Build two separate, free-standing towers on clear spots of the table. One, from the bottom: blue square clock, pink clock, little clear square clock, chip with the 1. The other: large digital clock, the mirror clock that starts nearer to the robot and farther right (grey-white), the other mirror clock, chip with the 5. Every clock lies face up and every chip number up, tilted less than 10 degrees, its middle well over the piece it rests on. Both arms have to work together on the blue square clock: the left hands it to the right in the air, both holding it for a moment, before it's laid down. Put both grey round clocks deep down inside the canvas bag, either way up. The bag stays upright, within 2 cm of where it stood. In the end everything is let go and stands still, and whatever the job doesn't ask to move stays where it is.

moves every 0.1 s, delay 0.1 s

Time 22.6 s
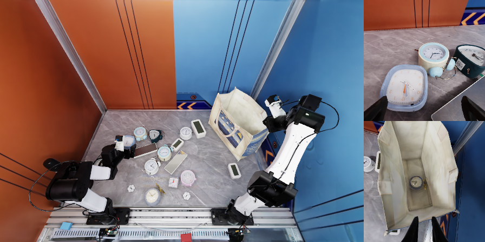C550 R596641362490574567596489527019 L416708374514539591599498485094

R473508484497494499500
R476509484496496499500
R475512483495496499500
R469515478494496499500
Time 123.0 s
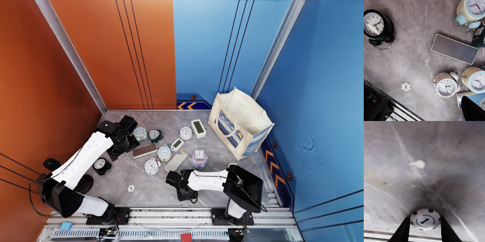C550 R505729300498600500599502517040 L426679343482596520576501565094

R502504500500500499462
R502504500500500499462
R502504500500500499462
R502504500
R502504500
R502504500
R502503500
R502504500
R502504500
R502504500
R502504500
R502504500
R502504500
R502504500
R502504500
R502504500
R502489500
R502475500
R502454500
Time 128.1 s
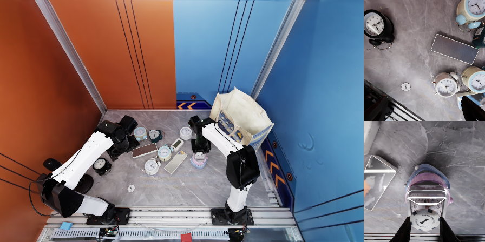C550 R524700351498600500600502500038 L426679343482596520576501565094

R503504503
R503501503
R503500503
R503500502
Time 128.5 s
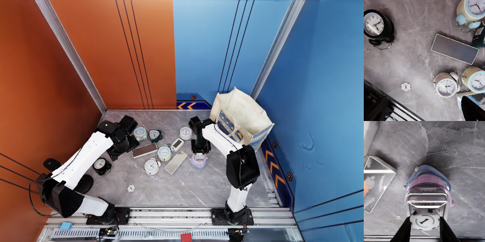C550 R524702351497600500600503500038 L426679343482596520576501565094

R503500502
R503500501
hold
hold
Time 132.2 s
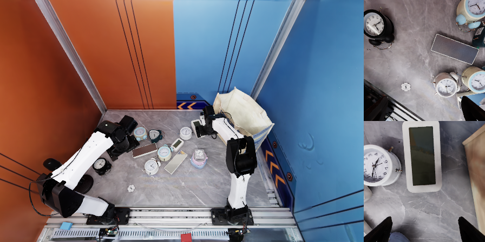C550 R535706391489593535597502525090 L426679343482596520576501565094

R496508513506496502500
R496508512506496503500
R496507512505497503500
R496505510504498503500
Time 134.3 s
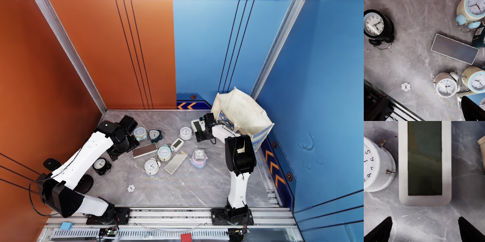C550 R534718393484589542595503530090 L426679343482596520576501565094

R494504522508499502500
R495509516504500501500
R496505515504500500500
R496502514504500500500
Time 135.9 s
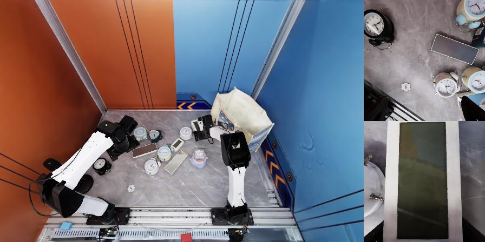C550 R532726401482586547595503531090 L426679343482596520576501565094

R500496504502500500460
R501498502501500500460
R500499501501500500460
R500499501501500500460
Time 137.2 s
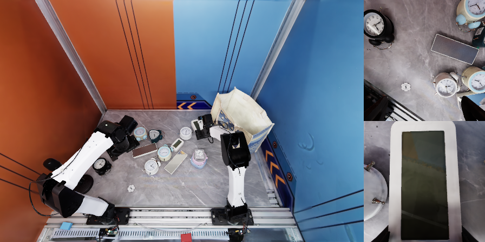C550 R532725402482586548595502531068 L426679343482596520576501565094

R500446500500496500490
R500424501501492500490
R499430501503492501490
R492430489503488502490
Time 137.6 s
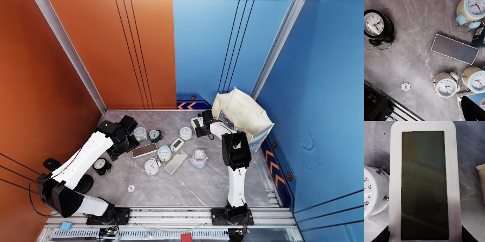C550 R532716404482587547594501534068 L426679343482596520576501565094

R490439475500484502490
R484456462498481501490
R477465457500480502490
R473474454501479502490
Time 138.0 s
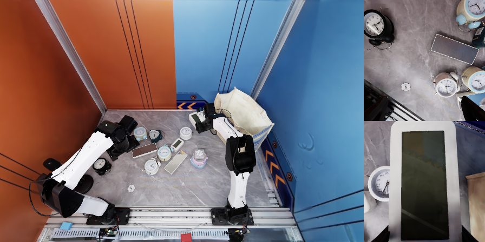C550 R530701399476586546589501545068 L426679343482596520576501565094

R469485450500479502490
R467490451499479502490
R468491452500480502490
R476488465501484503490
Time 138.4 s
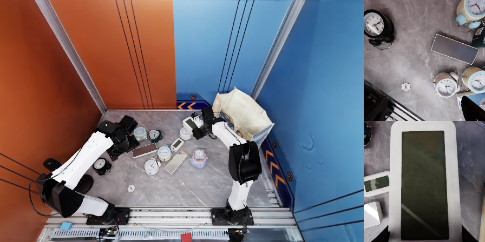C550 R522700386469586540579501561068 L426679343482596520576501565094

R477487466501484503490
R476487464502484504490
R472489456501482503490
R475489463501485504490
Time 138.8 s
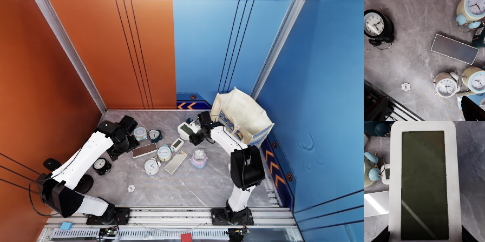C550 R516700376464587534570501571068 L426679343482596520576501565094

R476487465501485504490
R478490462501484504490
R476492455500482503490
R478491462500485504490
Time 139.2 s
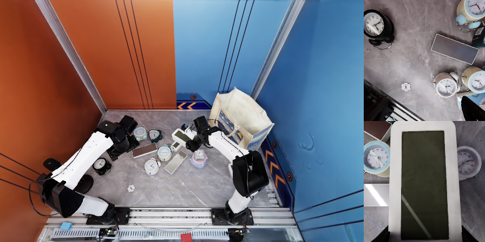C550 R509700365460587529559501580068 L426679343482596520576501565094

R479490463500485504490
R482492459500485503490
R480494452500483503490
R482492460499485503490
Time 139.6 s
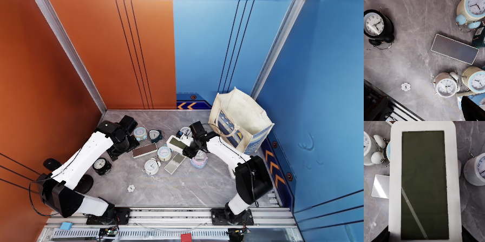C550 R504700355456587524548500588068 L426679343482596520576501565094

R483492461499486504490
R484494459499485503490
R482496450498483503490
R485494458498486503490
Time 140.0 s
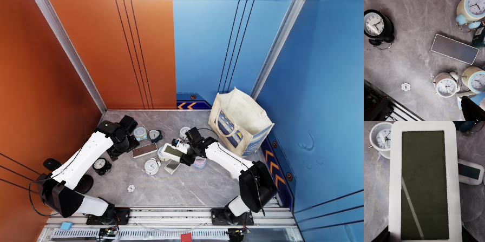C550 R499700344453587518535500594068 L426679343482596520576501565094

R486494459498486503490
R488496456498486503490
R486498449497484502490
R489497458497486502490
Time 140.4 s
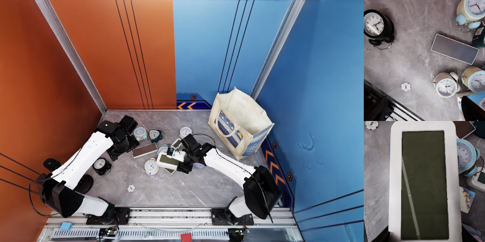C550 R494701332451587511522499598068 L426679343482596520576501565094

R488497460497486503490
R489500457497485502490
R487502449497483502490
R490499461497486503490
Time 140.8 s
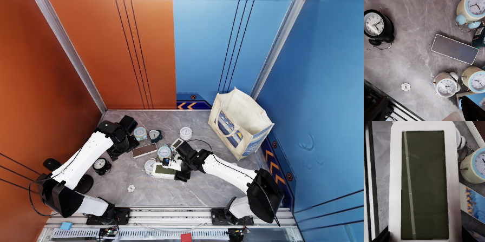C550 R490702321451587504508500600068 L426679343482596520576501565094

R494508471498491503490
R495518476498494503490
R498529480498495503490
R497530486498497503490
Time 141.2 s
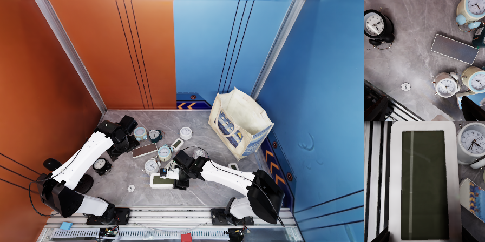C550 R488706313451587499499501600068 L426679343482596520576501565094

R496520495499499504490
R494517497499499504490
R494515497499499504490
R495517496498499503490
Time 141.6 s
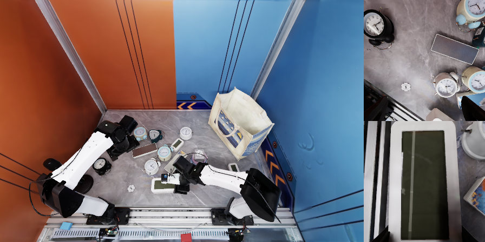C550 R488716311451587498497501600068 L426679343482596520576501565094

R497516495498499502490
R497510495498499502490
R497506495498499503490
R497506495498499502490
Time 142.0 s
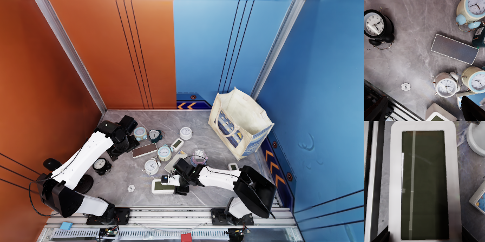C550 R488721311450587498497500600068 L426679343482596520576501565094

R499508494497499501490
R500510493497499501490
R501510492497499501490
R500509493497499501490
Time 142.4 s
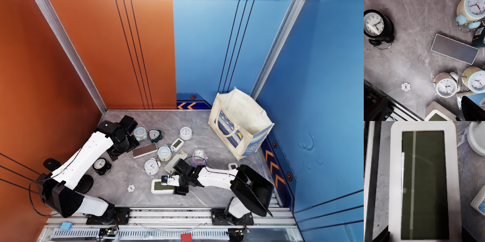C550 R487723311449586499497500600068 L426679343482596520576501565094

R500505493497499501490
R499502493497499501490
R500501493497499501490
R501501492497499500490
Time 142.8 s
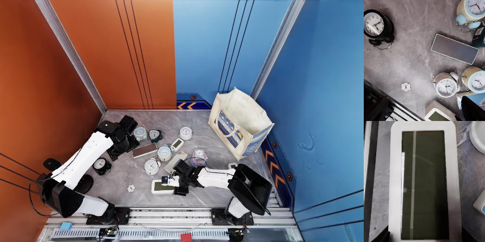C550 R487725311449586499497499600068 L426679343482596520576501565094

R501502492496499500490
R502502492496499500490
R502502493496499500490
R502501493497499500490
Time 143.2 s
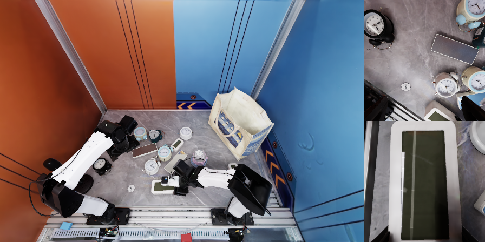C550 R487725311449586498497500600068 L426679343482596520576501565094

R501500495
R501500496
R501500497
hold
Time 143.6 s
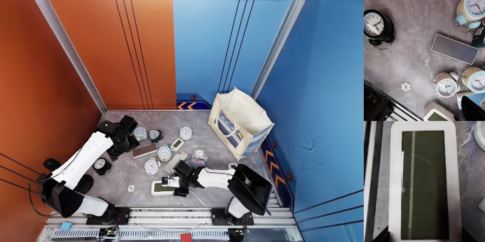C550 R487725310448586496496502600068 L426679343482596520576501565094

hold
hold
hold
R501500500500500500523
R501500500500500500523
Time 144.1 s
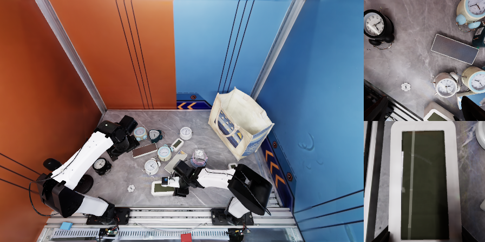C550 R487725309448586496496502600069 L426679343482596520576501565094

R501500500500500500521
hold
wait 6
R508487501
R516475502
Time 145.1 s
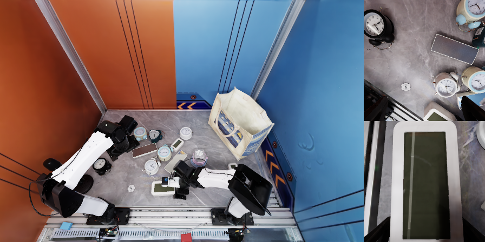C550 R487725309448585495496503600090 L426679343482596520576501565094

R522463502
R526459503
R521467511500493496500
R516476519501487493500
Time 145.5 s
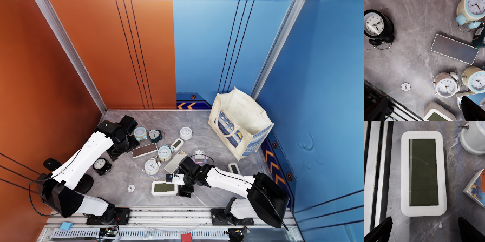C550 R493715310447585498497500600090 L426679343482596520576501565094

R509488527501480490500
R506497530502476488500
R504500531502473488500
R503499532503472489500
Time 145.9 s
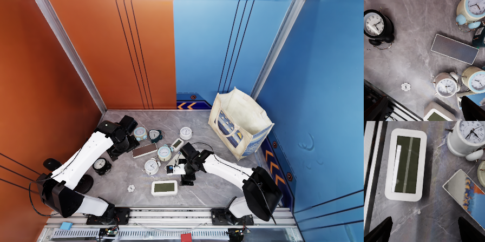C550 R495708320453588495486498599090 L426679343482596520576501565094

R503497533503471489485
R503498534503471489485
R506501535503472488492
R509503535503472487500
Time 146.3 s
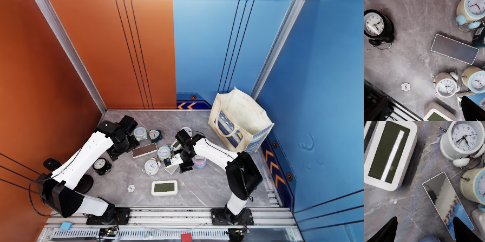C550 R493706335463592489458494591076 L426679343482596520576501565094

R511505521501479489500
R513507518501481490500
R515508515500482490500
R513508521500483491500
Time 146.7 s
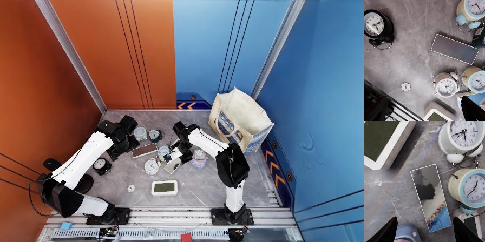C550 R493705344471595487441493581076 L426679343482596520576501565094

R511508516500488492500
R512509511499489493500
R512508508499490493500
R511508510499491494500
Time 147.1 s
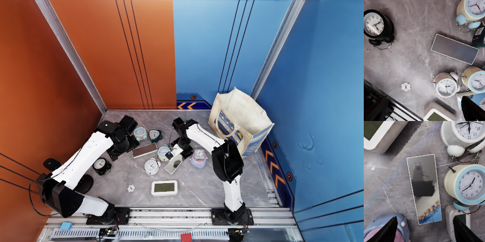C550 R494706350476596487431493572076 L426679343482596520576501565094

R511509510499492494500
R510510509498493494500
R509509508498494494500
R509509508498494495500
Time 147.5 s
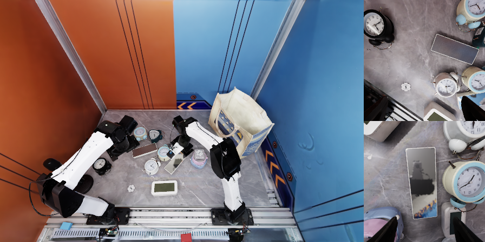C550 R495706353479597487425492566076 L426679343482596520576501565094

R510509507498494495500
R510509504497496495500
R509508502497498495500
R508508500497499495500
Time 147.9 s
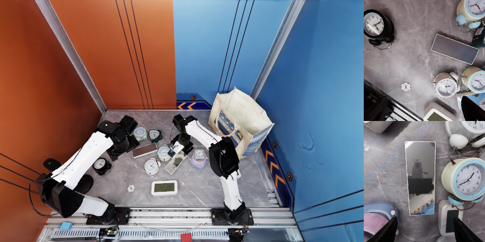C550 R495707356480597488422492562076 L426679343482596520576501565094

R507508500497499495500
R507508500497499496500
R507508500497499496500
R507507499497500496500
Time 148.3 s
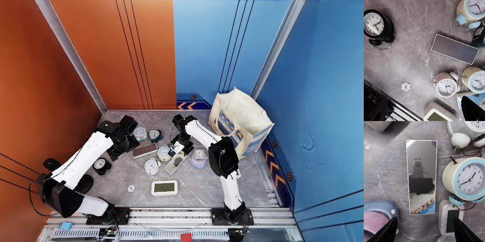C550 R496707356482597487421493561076 L426679343482596520576501565094

R505504499498500497500
R502501499
hold
hold
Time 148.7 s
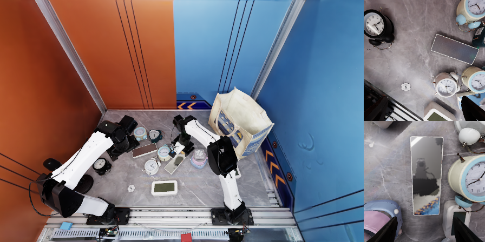C550 R497709356485598485421497561076 L426679343482596520576501565094

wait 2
R497512499502501502500
R494524497503501503500
R495523497503501502500
R492517500505501503500
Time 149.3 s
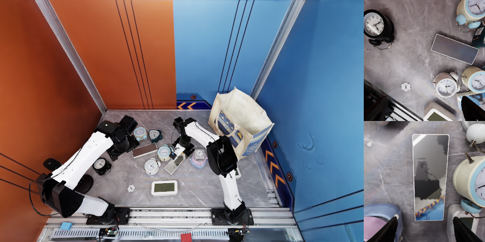C550 R498714354486598484421499561076 L426679343482596520576501565094

R488512504506501504500
R489516501505501504500
R490515500504501503500
R491511500503501503500
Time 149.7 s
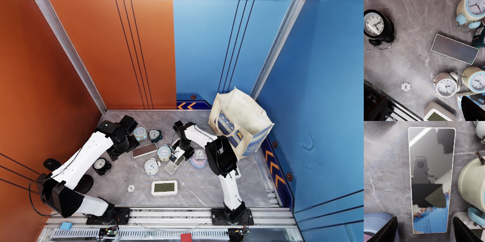C550 R497720355484598486421496562076 L426679343482596520576501565094

R491510501503501502500
R492511499
R493513497
R494514496
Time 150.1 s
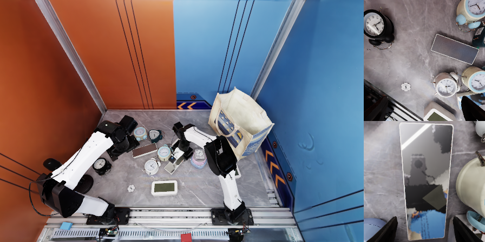C550 R496722355483598489422493562076 L426679343482596520576501565094

R495515496
R496516496
R496515496
R496511496
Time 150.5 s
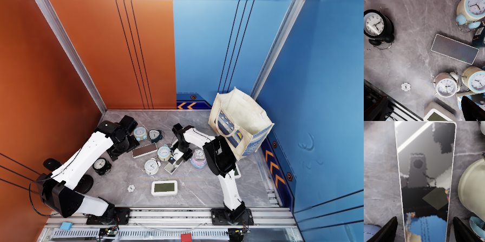C550 R495724355482598489422493562076 L426679343482596520576501565094

R497509496
R497507495
R497507495
R498506495
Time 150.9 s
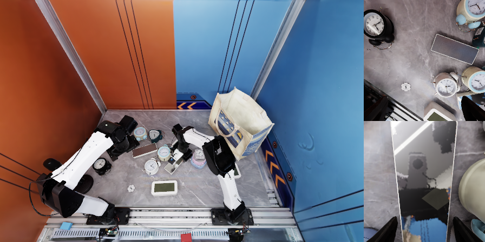C550 R495725355482598489422493562076 L426679343482596520576501565094

R498506495
R498505496
R498503499
R499501500
